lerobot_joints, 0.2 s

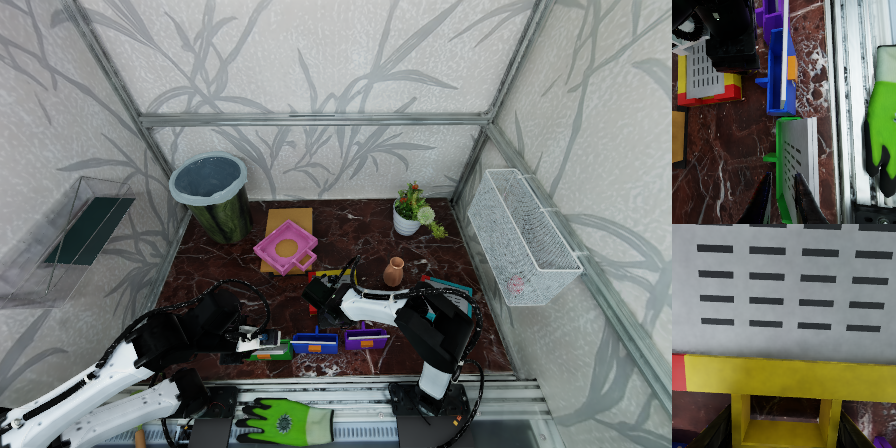R joints 54 100 56 -34 11 46, 222 -62 27, 27 3 -96, 10 -99 0, 64. L joints -50 44 44 -57 11 39, 107 124 174, 20 -52 -83, -97 -1 -23, 16. Camera -116 -58 893, 64 -1 -77, -1 -100 0
{"right_j1.pos": 53.6, "right_j2.pos": 100.3, "right_j3.pos": 55.6, "right_j4.pos": -34.3, "right_j5.pos": 11.4, "right_j6.pos": 46.4, "right_grip.pos": 70, "left_j1.pos": -50.4, "left_j2.pos": 44.0, "left_j3.pos": 44.1, "left_j4.pos": -56.9, "left_j5.pos": 10.5, "left_j6.pos": 39.5, "left_grip.pos": 18}

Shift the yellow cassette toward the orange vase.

{"right_j1.pos": 52.3, "right_j2.pos": 97.5, "right_j3.pos": 61.7, "right_j4.pos": -45.7, "right_j5.pos": 11.5, "right_j6.pos": 47.7, "right_grip.pos": 55, "left_j1.pos": -50.4, "left_j2.pos": 44.0, "left_j3.pos": 44.1, "left_j4.pos": -56.9, "left_j5.pos": 10.5, "left_j6.pos": 39.5, "left_grip.pos": 19}
